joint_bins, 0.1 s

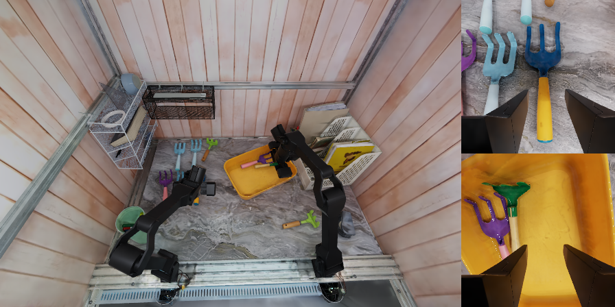R joints 17 122 113 -70 1 98, 437 -174 123, 19 4 -98, -97 -15 -19, 37. L joints -22 82 48 -23 -17 -15, 341 222 92, 59 7 -80, 0 -100 -9, 38. Camera -111 67 892, 63 -2 -77, -2 -100 0

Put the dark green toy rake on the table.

127 137 140 128 128 127 109 128 128 128 128 128 128 111
